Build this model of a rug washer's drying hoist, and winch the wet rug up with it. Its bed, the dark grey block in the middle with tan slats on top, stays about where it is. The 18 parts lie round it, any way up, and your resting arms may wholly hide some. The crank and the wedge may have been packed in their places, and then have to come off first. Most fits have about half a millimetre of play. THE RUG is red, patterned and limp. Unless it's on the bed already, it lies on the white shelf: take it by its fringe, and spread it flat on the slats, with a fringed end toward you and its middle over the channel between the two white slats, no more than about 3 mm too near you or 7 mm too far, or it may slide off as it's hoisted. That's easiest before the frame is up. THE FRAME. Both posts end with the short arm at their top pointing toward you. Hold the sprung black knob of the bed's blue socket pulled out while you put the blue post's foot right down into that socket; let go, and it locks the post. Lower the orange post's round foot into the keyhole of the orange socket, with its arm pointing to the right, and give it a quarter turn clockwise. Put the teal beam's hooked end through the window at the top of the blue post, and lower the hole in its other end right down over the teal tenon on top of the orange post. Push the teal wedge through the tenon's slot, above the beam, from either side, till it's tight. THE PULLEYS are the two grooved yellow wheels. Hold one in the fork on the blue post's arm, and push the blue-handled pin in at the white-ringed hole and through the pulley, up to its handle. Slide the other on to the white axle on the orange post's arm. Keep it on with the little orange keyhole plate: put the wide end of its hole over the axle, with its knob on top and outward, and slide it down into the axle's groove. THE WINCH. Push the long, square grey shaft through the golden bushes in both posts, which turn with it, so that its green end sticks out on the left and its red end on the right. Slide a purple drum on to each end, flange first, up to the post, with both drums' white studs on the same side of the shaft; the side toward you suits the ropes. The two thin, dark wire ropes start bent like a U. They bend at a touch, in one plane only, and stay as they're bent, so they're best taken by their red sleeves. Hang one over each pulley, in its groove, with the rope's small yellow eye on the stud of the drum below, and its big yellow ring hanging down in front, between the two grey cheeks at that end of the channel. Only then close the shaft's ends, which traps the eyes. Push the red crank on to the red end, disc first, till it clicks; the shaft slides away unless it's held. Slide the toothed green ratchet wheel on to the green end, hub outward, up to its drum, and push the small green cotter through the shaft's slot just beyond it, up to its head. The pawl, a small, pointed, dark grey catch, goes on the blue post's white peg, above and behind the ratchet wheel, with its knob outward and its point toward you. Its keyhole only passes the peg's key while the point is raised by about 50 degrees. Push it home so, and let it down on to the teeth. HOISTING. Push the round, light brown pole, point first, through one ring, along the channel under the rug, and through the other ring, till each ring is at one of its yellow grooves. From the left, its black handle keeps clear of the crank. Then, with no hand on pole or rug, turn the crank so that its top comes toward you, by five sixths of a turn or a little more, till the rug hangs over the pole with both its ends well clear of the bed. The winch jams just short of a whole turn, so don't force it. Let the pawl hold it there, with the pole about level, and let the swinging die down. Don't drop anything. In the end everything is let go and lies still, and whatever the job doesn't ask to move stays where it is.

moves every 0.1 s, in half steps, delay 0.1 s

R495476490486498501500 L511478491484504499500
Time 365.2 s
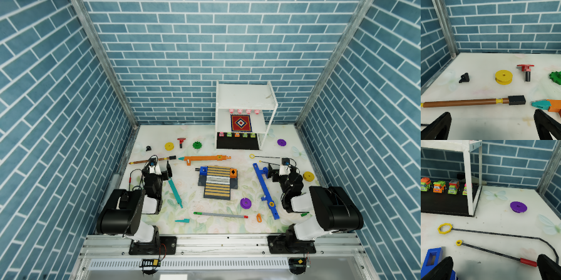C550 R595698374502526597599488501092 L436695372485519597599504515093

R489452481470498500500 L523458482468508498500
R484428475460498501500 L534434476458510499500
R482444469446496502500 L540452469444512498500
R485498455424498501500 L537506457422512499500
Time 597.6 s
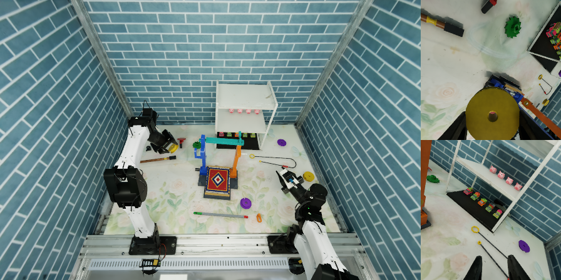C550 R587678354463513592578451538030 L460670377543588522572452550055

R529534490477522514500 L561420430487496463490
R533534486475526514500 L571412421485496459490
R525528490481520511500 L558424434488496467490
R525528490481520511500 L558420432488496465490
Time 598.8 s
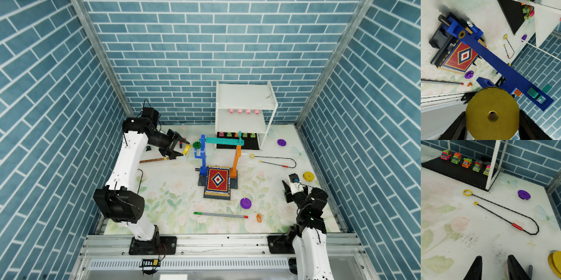C550 R598694347487539591594475524030 L481644359573567516547435559055

R530494494490520507500 L555434428479498461490
R536498492489524509500 L563426422479498457490
R528492496492520507500 L550434437484498465490
R530500492486522507500 L550428439485498461490
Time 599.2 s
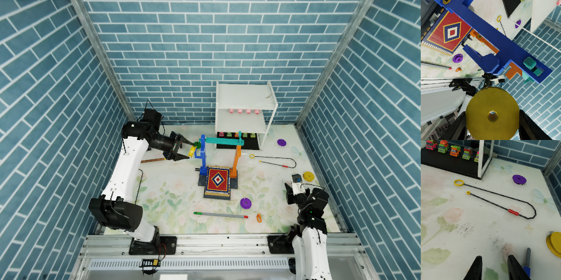C550 R602697345494546588597481517030 L488637351581558513538433564055

R537506489483526509500 L554428440483496455490
R534502492485524509500 L549440447483498461490
R539508489483526509500 L540446463489496459490
R541512487479530511500 L529454484495494456490
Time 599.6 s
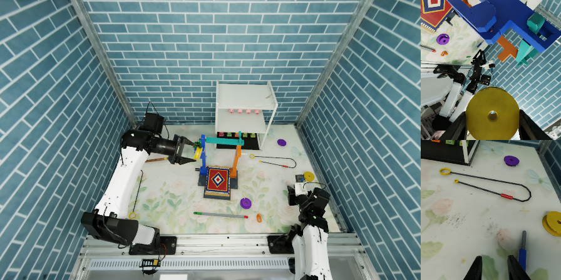C550 R606702342501556583599488507030 L494631345588546513526432569055

R547516485477534512500 L513488509499492458490
R545514487477532512500 L502498530507492461490
R539506489483528509500 L497496538514494469490
R536500494488522507500 L491492539516496475490
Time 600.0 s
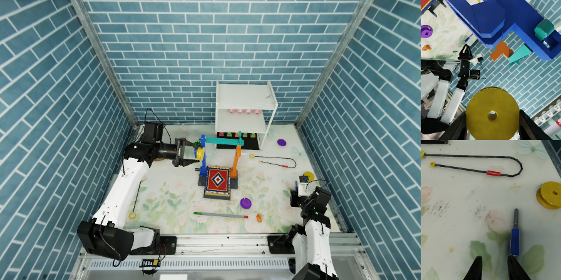C550 R611708338508568573600496494030 L495634348592534518511431572055

R530492498492518503500 L490486529519500479490
R524490502496514500500 L491488521515502481490
R520486505498512500500 L493494513511502483490
R520484507500510500500 L495494508509504485490
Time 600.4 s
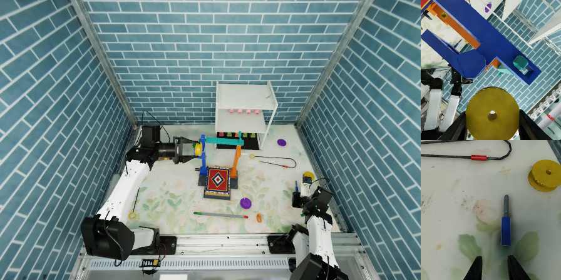C550 R614711336511574566599499485030 L493637355593526525503426567055

R520482507500510498500 L496494504507504487490
R519482509500508498500 L496492502505504488490
R517482509502506498500 L498496500503504490490
R517482509502506498500 L496498500503504490490
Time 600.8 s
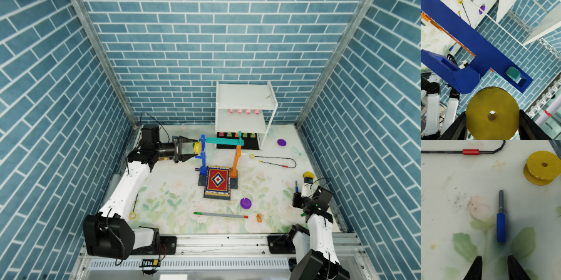C550 R615712335512576564598500482030 L492638358594522527499424565055

R517480509502506498500 L496498500503504490490
R515478511504506498500 L498496498501506492490
R513478511504504496500 L499492492499506492490
R513478511506504496500 L501490488499506492490
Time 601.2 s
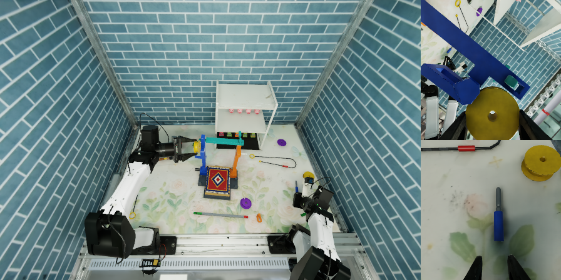C550 R616712334512577562598501480030 L491640360594520528498423563055

R511478511506502496500 L501490488500506494490
R511478513506502496500 L501490486500506494490
R509480511504502496500 L501490486498506494490
R507486508 L501490486498506494490
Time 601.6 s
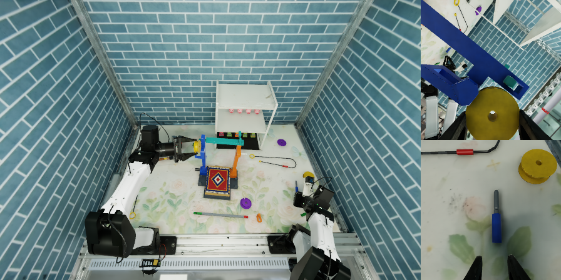C550 R617711335514577563598500479030 L491639360594519528497423563055

R502494504 L501492488
L501494492
L500496494
L500496496
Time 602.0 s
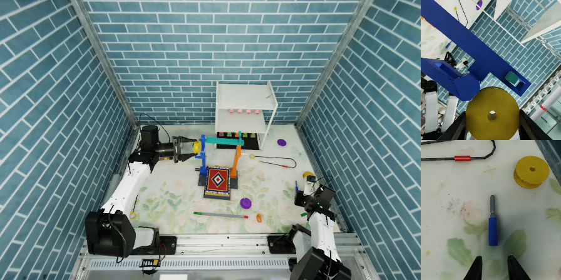C550 R618710336515576563597499477030 L491639359595518525497424565055

L500496498
L500496498
hold
hold
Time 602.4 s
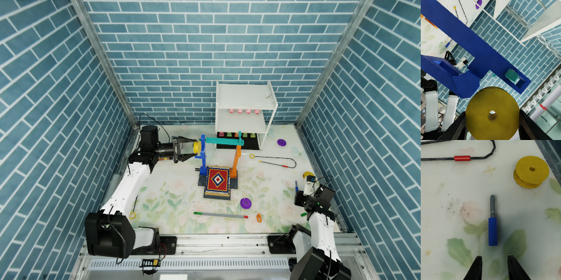C550 R618710336516576563597499477030 L491638358595517525497423564055

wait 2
R503514512
R503524522500502500500
R506530530
R510526527506504498500
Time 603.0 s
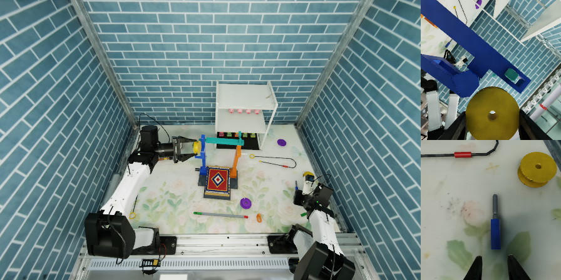C550 R617712337514578561598500478030 L491638358595517525497423564055

R511522521508506497500
R509518517508506495500
R507518514506504498500
R505518512
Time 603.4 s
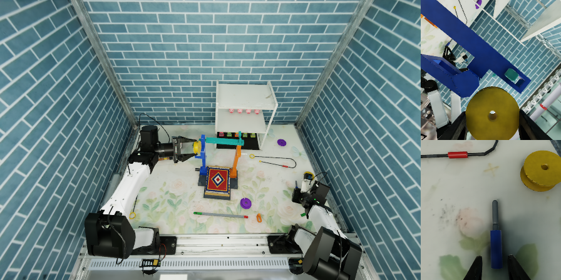C550 R618716341515578561597500477030 L491638358595517525497423564055

R505520508
R505522508
R502520504
R500516500
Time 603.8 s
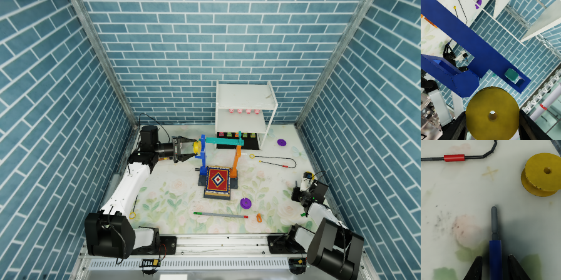C550 R619718343515577562597500476030 L491638358595517525497423564055

R498510496
R498510494
R495512490
R495514490
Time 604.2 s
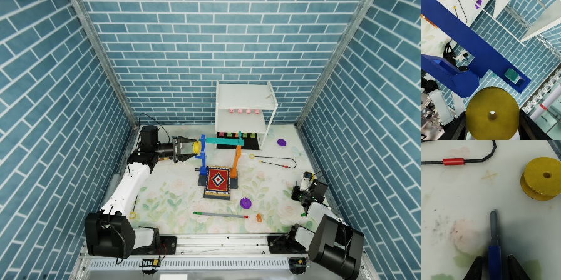C550 R620718344516576563597500476030 L491638358595517525497423564055

R495512490
R498506496
R500504496
R500504496
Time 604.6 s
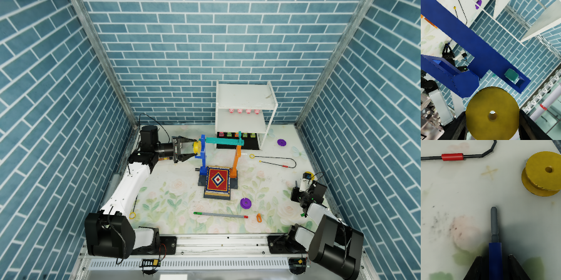C550 R620719344516576563597500476030 L491638358595517525497423564055

R498504496
R498504496
R500504496
R498504496
R498504496
R500504496
R498504496
R498504496
R498504496
R498504496
R500504496
R500504496
R498504496
R498502498
R498502496
R500504496
R498504496498500500471
R498502498498500500471
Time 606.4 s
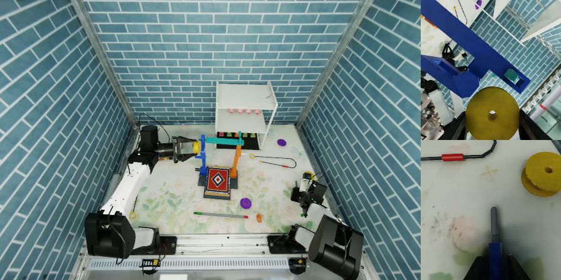C550 R619719344516576563597500476021 L491638358595517526497423564055

R498502498498500500489
R500502498498500500489
R500502498498500500489
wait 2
R500488498
R500474498
R500450500
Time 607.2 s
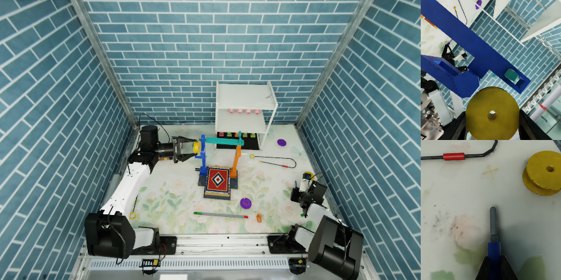C550 R619719343515576563597500476013 L491638358595517526497423564055

R504426506
R507428516506500498490
R512442523510500495490
R509464521510500495490
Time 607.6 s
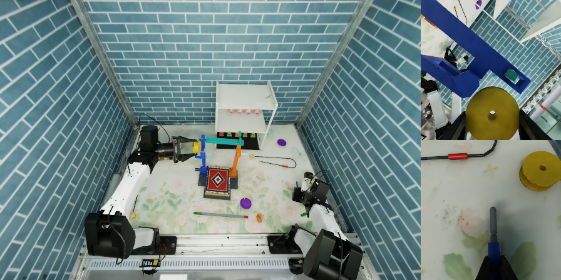C550 R618713340514580559597501475013 L491638358595517525497423564055

R512468523510500495490
R514462529514498493490
R514460533518498493490
R514460533518498493490
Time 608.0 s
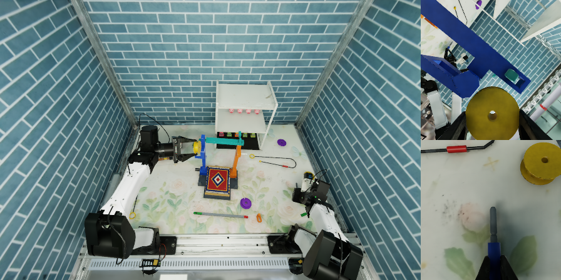C550 R618714339514581557597501475013 L491638358595517525497423564055

R512468527516498493490
R507476522512498495490
R503484514508498497490
R501492508
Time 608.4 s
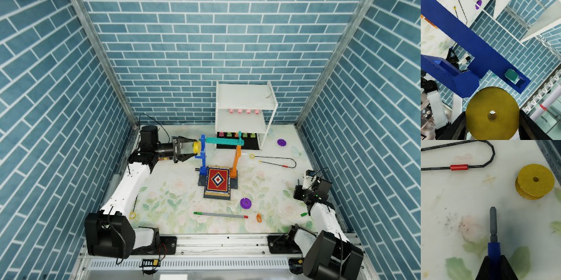C550 R619710342516578561597500475013 L491638358595517525497423564055

R500496504
hold
hold
hold
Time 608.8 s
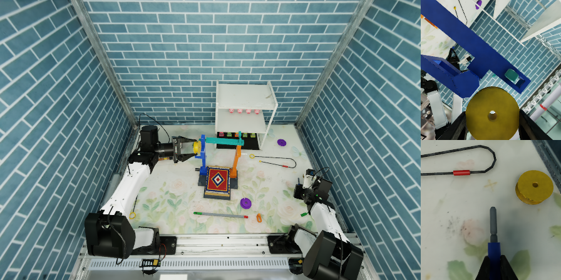C550 R619709343516577562597500476013 L491638358595517525497423564055

hold
R472488500506488494490
R446476504509474487490
R424468501513464481490
R419482489507462482490
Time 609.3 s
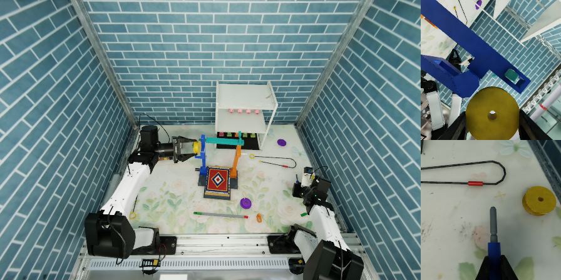C550 R615703346513570570599497485013 L491638358595517525497423564055

R421500481501466482490
R424508479499466480490
R428510479499468478490
R433506480499470478490
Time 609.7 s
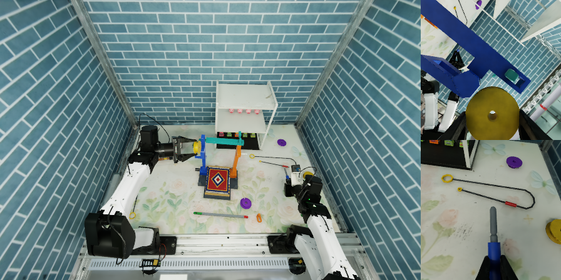C550 R600694348501561579599487509013 L491638358595517525497423564055

R435504484500470476490
R439500488502470476490
R441492492506470474490
R442482498510470473490
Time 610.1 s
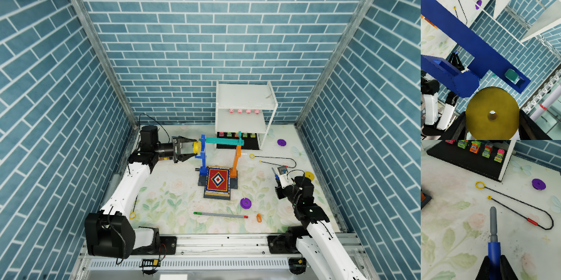C550 R586691348488556582592476530013 L491638358595517525497423564055

R440472502514470473490
R438462508516470475490
R437458512518470475490
R437456514520470475490
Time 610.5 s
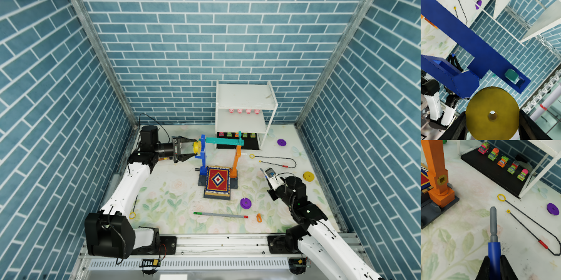C550 R573687347476554581580464548013 L491638358595517525497423564055

R435454514522468476490
R433454517524468476490
R431452517524466476490
R427452515525466478490
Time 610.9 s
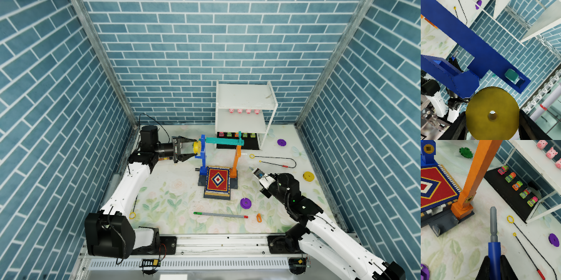C550 R560681348465550579564451560013 L491638358595517525497423564055

R427450515525466478490
R425450513525464478490
R425452511523462478490
R422452509523460480490
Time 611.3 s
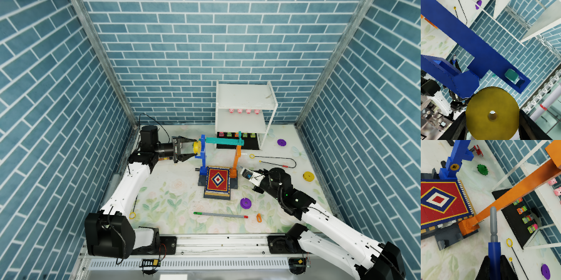C550 R548674351455548575544438566013 L491638358595517525497423564055

R418454507523458480490
R416458506523458480490
R416458504523458478490
R416456504521458481490
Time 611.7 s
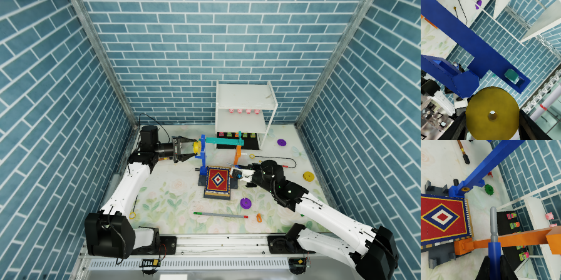C550 R535667352444546569523428566013 L491638358595517526497423564055

R418448507523462482490
R422446509523464482490
R441464516519478487490
R459486521515492491490
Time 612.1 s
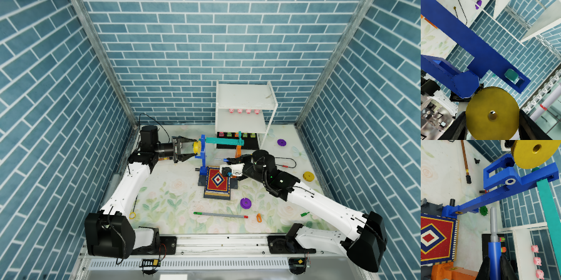C550 R521655355434541563506419558013 L491638358595517526497423564055

R473504522510500493490
R480506523508504497490
R484494525508508499490
R486486525510508503490
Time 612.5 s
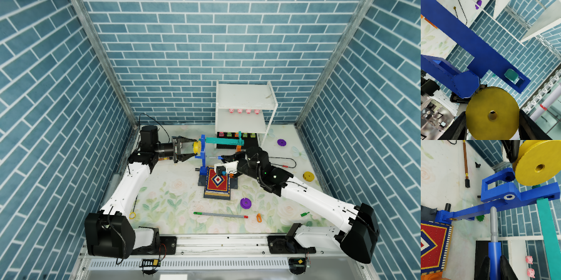C550 R516655357433541562500417555013 L491638358595517526497423564055

R488486525510508503490
R488490525508508503490
R488492525506508502490
R489494521506508502490
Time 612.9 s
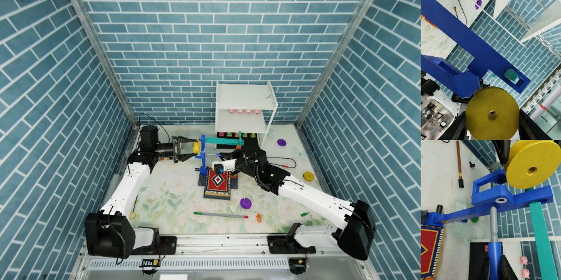C550 R514653360433537564502415552013 L491638358595517526497423564055

R493494515504506502490
R497498510504506502490
R499500510502506500490
R499502508
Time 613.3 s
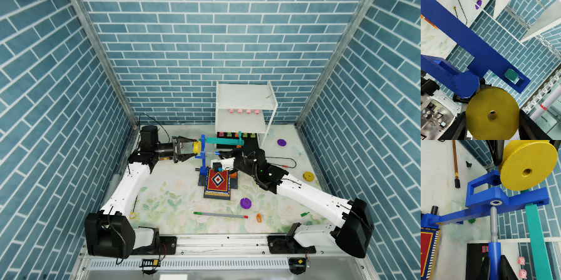C550 R513652361434536566503414550013 L491638358595517526497423564055

R499504508
R498502506
R500500506
hold
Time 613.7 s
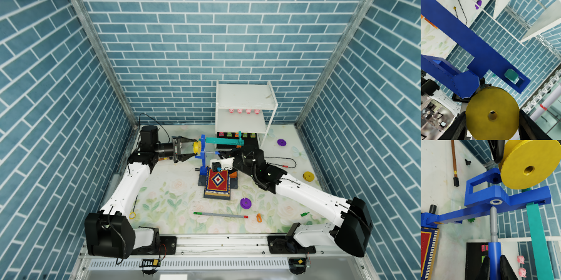C550 R513653362435536567503413550013 L491638358595517526497423564055

hold
hold
hold
hold
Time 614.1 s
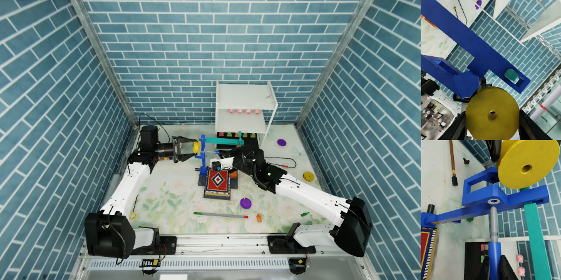C550 R513652362436536568504413549013 L491638358595517526497423564055

L498504502502498500490
L498508504502496500490
L498512506
L498516506
L498522504
L498524504
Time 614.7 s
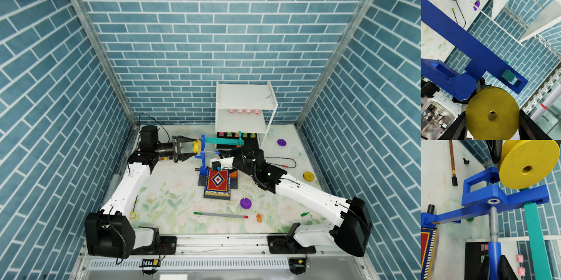C550 R513652362436536568504413550013 L491638359595517526497422562055

L500522504
L500518504
L500516502
L498516502494498500490
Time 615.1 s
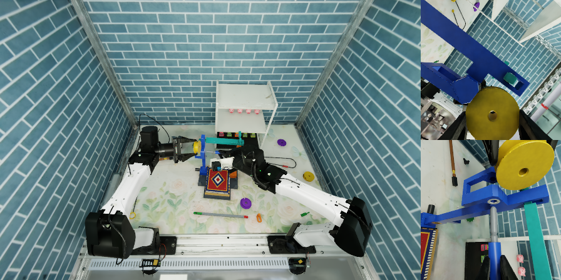C550 R513652362436536568504413550013 L491639359595517527496421562055

L498518502494498500490
L498514502
L500512502
L500512500
